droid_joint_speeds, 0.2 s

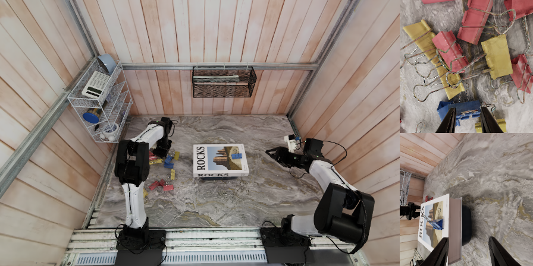R joints -21 79 45 -23 -49 11, 334 -296 151, 61 58 -54, 0 -68 -73, 47. L joints -10 120 92 -60 -7 -81, 402 256 54, 5 13 -99, 95 -32 1, 28. Camera -122 61 883, 63 -1 -78, -2 -100 0

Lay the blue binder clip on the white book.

[0.00, 0.00, 0.00, 0.00, 0.00, 0.00, 0.46, 0.01, -0.02, -0.01, 0.01, 0.02, 0.00, 1.00]
